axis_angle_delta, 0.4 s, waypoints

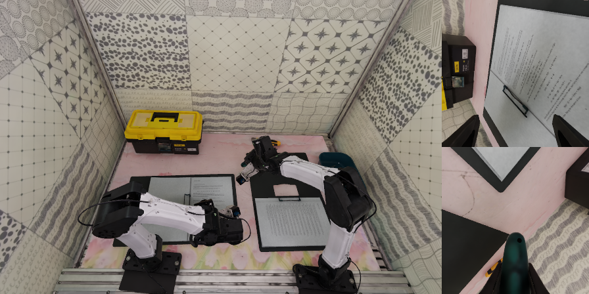R 410 -28 124, 57 32 -75, 38 71 59, 26. L 165 131 108, 73 15 -67, -60 -33 -73, 81. Camera -208 67 902, 66 4 -75, 8 -100 3

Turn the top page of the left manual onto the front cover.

right position: 0.1 -0.1 0.6; rotation: 0.03 -1.00 0.08 0.8; gripper: 0.0
left position: -3.4 -6.7 -0.3; rotation: 0.59 -0.61 -0.53 7.2; gripper: 8.2
